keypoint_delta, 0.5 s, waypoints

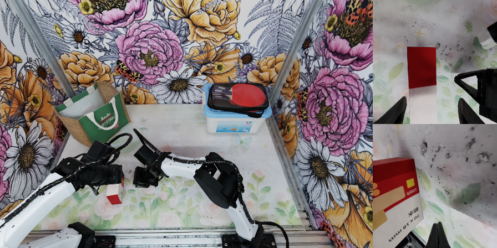R -213 838 363, -60 80 -7, 80 60 3, 0. L -287 735 354, 7 92 39, 99 -10 6, 63. Camera 879, 0 76 65, 100 0 0

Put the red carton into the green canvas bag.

R539443506496497495495498496 L504512496489498529448480516
